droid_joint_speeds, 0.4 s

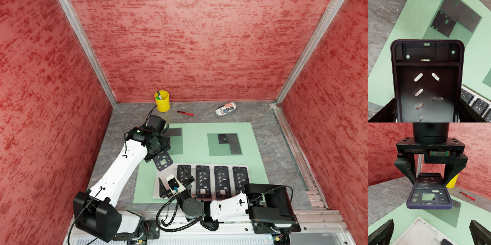R joints 85 114 53 60 58 -9, 184 144 172, 89 45 0, 45 -87 19, 94. L joints -22 82 76 -67 -5 -51, 288 205 185, 30 -3 -95, 46 -87 17, 74. Camera -86 87 883, 61 -1 -79, -4 -100 -2

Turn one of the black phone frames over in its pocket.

[-0.13, 0.10, 0.18, -0.05, -0.10, -0.01, 0.00, 0.00, 0.00, 0.00, 0.00, 0.00, 0.00, 0.29]
